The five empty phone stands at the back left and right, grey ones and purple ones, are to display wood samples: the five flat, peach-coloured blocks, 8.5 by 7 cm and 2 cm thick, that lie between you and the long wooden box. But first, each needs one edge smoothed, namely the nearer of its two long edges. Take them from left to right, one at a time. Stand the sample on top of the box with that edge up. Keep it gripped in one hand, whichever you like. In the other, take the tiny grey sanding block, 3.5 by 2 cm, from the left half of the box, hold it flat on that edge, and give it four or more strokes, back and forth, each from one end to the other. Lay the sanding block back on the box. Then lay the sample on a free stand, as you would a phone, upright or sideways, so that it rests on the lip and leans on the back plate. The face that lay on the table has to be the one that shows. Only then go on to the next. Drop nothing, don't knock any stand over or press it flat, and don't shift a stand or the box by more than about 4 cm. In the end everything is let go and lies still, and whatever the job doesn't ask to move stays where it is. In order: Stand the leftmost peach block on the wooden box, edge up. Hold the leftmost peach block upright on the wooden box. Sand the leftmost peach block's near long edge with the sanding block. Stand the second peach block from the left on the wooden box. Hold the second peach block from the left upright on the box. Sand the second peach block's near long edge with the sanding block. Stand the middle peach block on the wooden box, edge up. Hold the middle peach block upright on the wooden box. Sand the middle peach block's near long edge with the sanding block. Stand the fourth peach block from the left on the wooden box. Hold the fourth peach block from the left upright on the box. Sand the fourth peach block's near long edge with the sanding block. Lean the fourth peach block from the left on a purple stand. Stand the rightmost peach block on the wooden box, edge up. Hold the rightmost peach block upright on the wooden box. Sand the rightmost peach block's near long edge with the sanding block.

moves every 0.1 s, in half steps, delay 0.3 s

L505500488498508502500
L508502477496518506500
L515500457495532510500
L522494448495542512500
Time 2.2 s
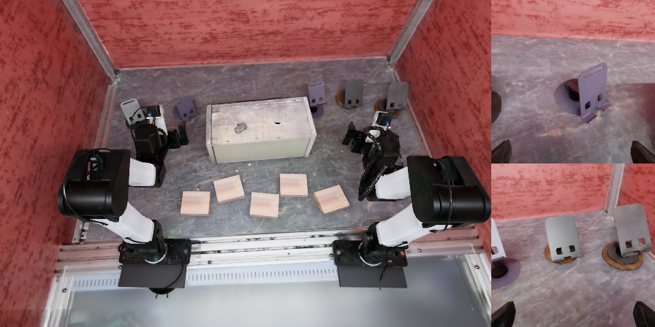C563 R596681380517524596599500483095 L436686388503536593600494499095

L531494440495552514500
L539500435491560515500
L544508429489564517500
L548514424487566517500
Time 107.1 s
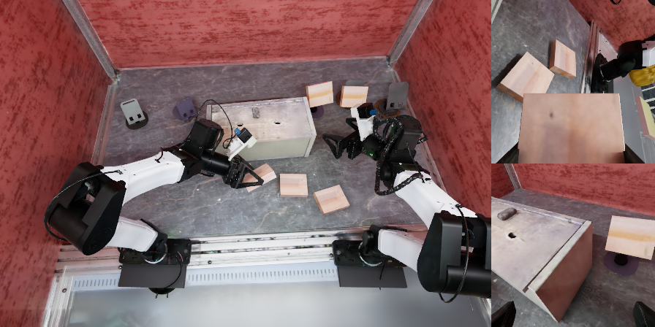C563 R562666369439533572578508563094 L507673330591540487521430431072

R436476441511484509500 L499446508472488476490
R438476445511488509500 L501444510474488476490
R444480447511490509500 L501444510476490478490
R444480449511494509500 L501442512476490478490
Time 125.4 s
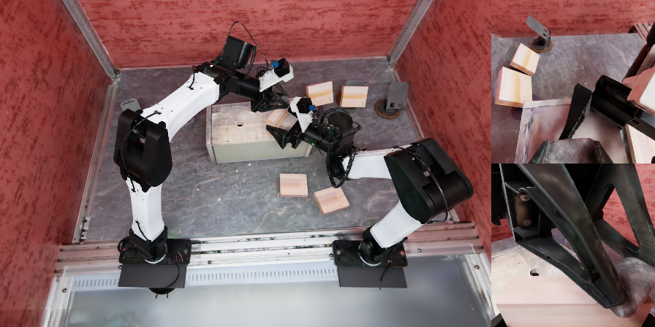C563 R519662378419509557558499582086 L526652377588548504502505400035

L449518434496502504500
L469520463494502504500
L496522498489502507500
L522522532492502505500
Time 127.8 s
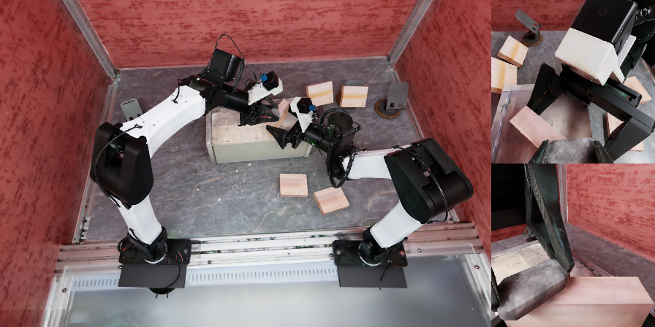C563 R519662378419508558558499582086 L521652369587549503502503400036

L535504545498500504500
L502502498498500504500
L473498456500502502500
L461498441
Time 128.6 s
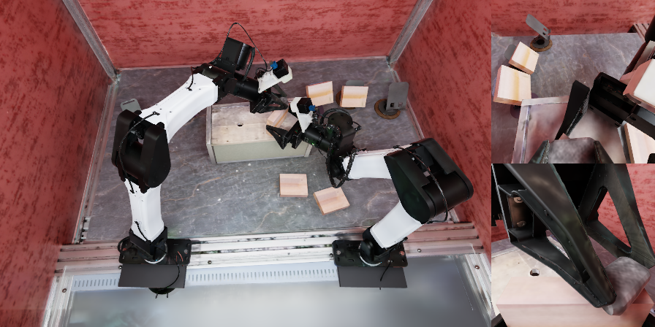C563 R519662378419508558558499582086 L526652378587548504502504400036

L451516432496502502500
L473518464496502504500
L498520500492502505500
L523518534494504504500
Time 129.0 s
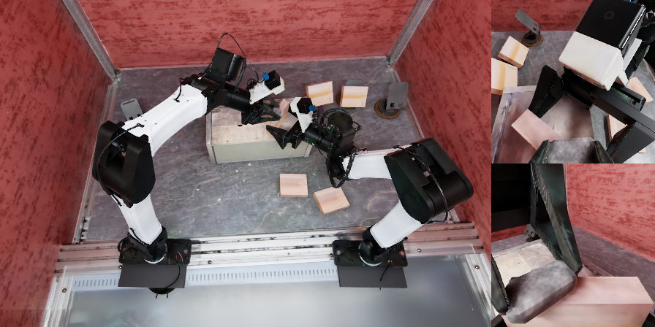C563 R519662378419508558558499582086 L520652367587549504502503400036

L534518549494502504500
L536518549496502504500
L536518551496502506500
L536516551496500506500
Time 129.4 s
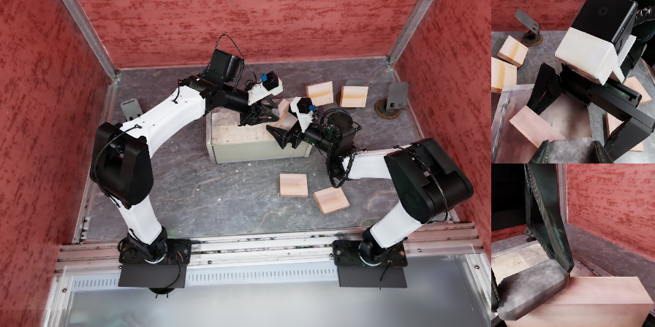C563 R519662378419508558558499582086 L520652369587549503502503400036

L534514547496500506500
L522514526494502506500
R500492500 L505500508494502506500
R500488500 L492486493496502506500
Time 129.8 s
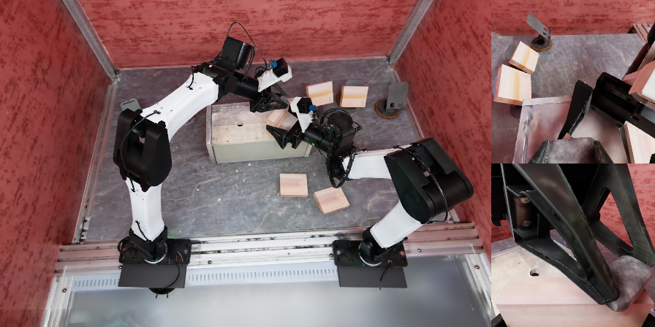C563 R519662378419508558558499582086 L527652380588548504502503400036

R500482500 L489478491496502506500
R500480500 L489476491
R500478500 L491482491498502504500
R500478500 L491494491
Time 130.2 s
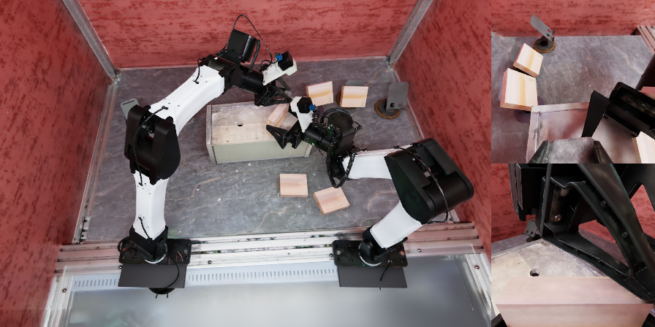C563 R519662378419509558558499582086 L529651383587549503502502400035

R500476500 L491498491
R500474502506500500490 L491494493
R500472502508500501490 L490490495500502502500
R500472502508500501490 L490496497
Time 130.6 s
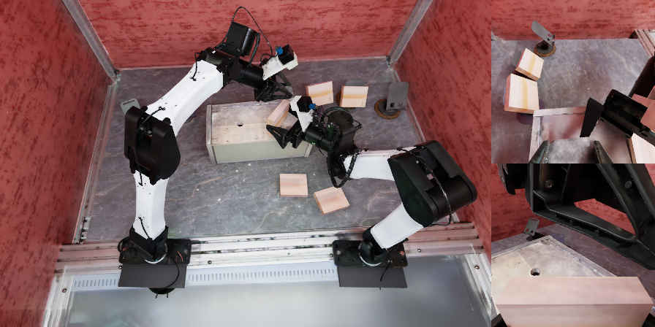C563 R520662378419511558558501581086 L529646382587549503502502400035

R498472502510500503490 L490502497
R498472502510500503490 L492504497
R498472502510500503490 L492506497
R498472502510500503490 L492504499
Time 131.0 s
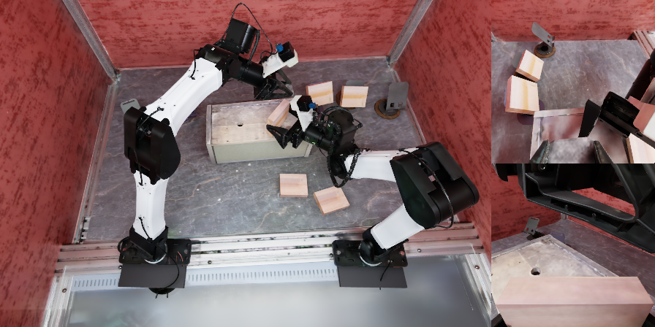C563 R520662378419512558558502581086 L529644382587549503502502400035

R498472502510500503490 L492504499
R498472502510500503490 L492504499
R498472502512498503490 L496504498
R498474502512498503490 L498504498
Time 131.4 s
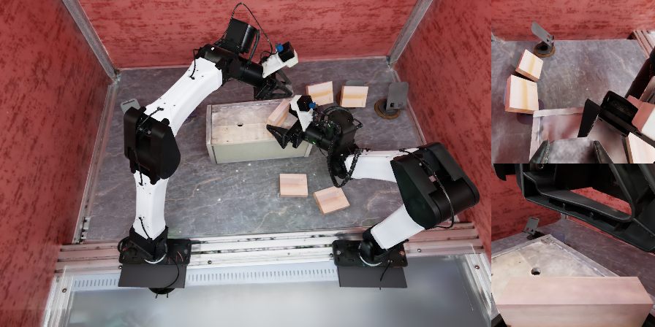C563 R520662377419512558558502581086 L529644382587549503502502400035

R498474502512498503490 L500502496
R498474504512500503490
R498474504512500503490
R498474504512500503490
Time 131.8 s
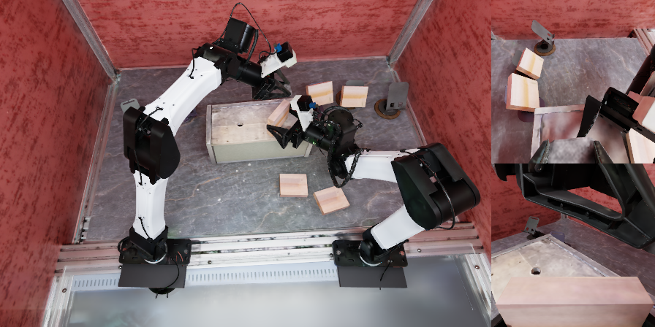C563 R520662377419513558558502581086 L528645382587550503502502400035

R498476502510498503490
R498476502510498503490
R498476504510500503490
R500478504510500503490
R500480502508500503490
R500484500508500503490
R500488500
R500490500
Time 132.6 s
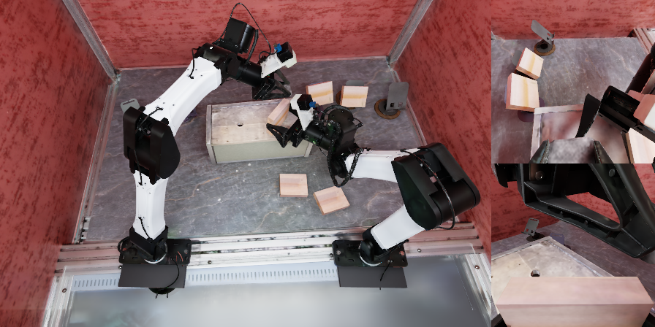C563 R520660378419511558558501581086 L528645382587550503502502400035

R500496500
hold
hold
hold
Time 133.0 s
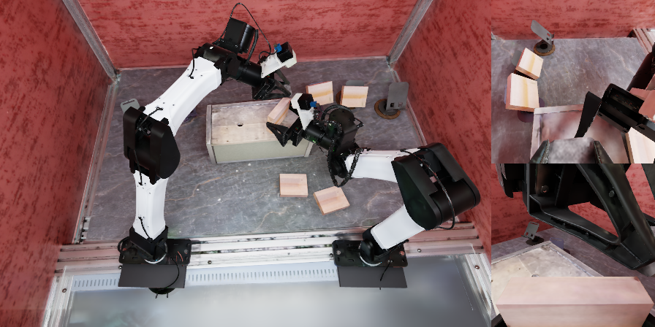C563 R520659378419509558558499581086 L528645382587550502502502400035

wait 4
L476502504502504504500
L451504508503508508500
L433524507505508510500
L427540506507510509500
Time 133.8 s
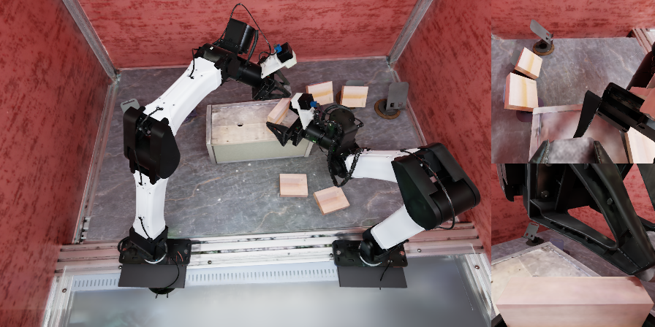C563 R520658378419508558558499581086 L527645382587550502501502400035

L438548495506510506500
L445554486504514502500
L449546486504514494500
L451538490507516491500
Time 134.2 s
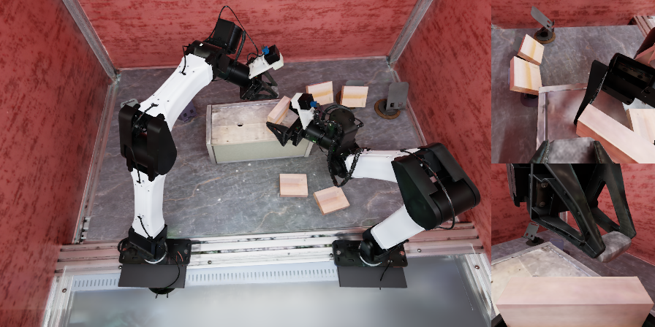C563 R520658378419508558558499581086 L519649384585553501500503400035

R502474500 L456536497507516489500
R506448500 L466536503507518485500
R534444507494508498490 L480538498505516488500
R563458515490514497490 L492546495499512492500
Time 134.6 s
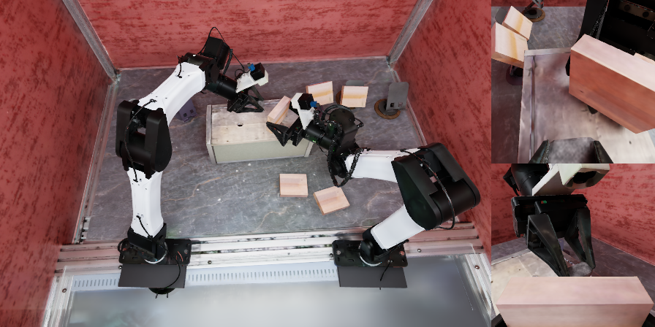C563 R520658378419508558558499581086 L509663383584555495495499400035

R579494518482518495490 L499540492498508496500
R581526518476518494490 L502526494500506496500
R579538514474516494490 L502520496
R581540512476516494490 L502520496
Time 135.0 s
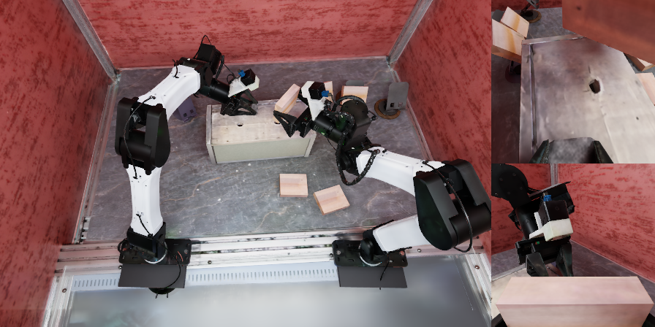C563 R526646379423505563563497578086 L505668384586551492489501401035

R558536505480510496490 L500518496
R558540503480510494490 L500514496
R562544501478510494490 L500512496
R580546504478514494490 L500512496
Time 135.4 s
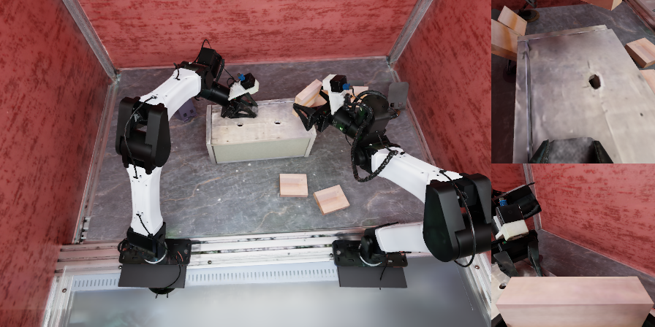C563 R539647383430510571571500570086 L505670384586550491488503401035

R558542501480510494490 L500512494
R556542500480508494490 L498512494496502500527
R560542501478510494490 L498512496496500502527
R580538506478514494490 L498508496496500502517
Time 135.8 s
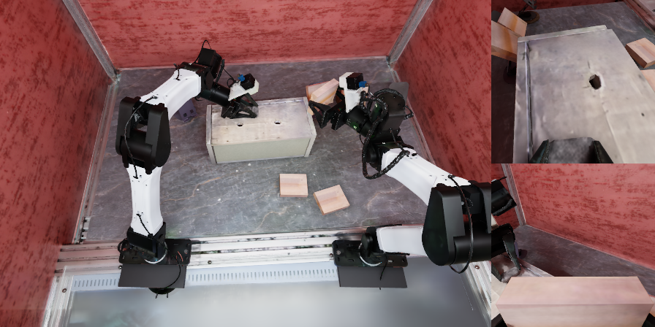C563 R553648386438515577578503562086 L506671384586550491488504401035

R558528505484510497490 L498504498
R554520506486508495490 L498504498
R558520509486510495490 L498504498
R575522512485514493490
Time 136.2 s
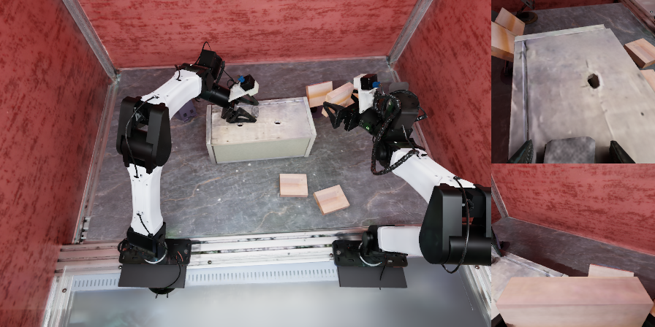C563 R563653387445522580583505556086 L506672383587549490487503401061

R557524511484510495490
R556532508482508497490 L498488500
R559540511478510496490 L498472500
R577542514478514496490 L498458502
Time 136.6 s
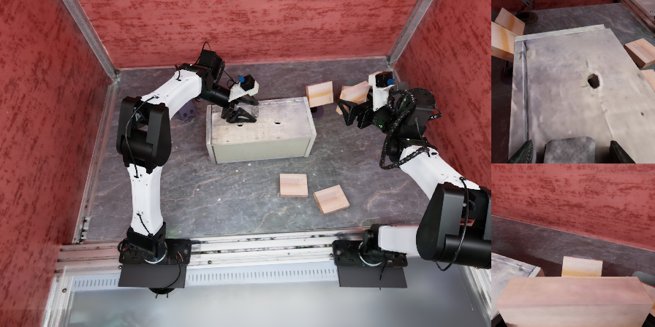C563 R575653388453526585588504548086 L506672383587549490487503401061

R557538511480510498490 L500456506
R557538511480510498490 L497440508506498500500
R561538511480512498490 L493428508508498501500
R579538514480516496490 L491414509508500499500
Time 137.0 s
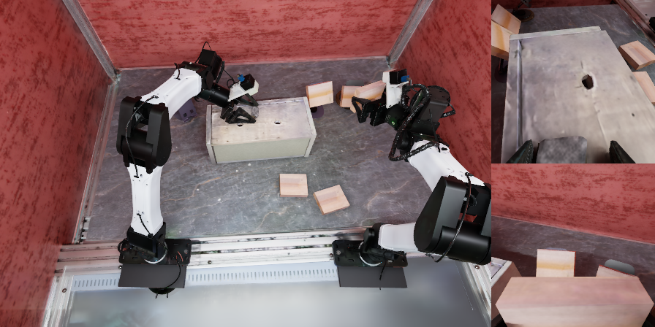C563 R586654390462531587592503540086 L505671382586549488487499401061

R561536509482512499490 L489424509510500499500
R561540509482512499490 L479434508508498499534
R567540509480514496490 L472446504504498500534
R583542515480518496490 L467440505504498500520
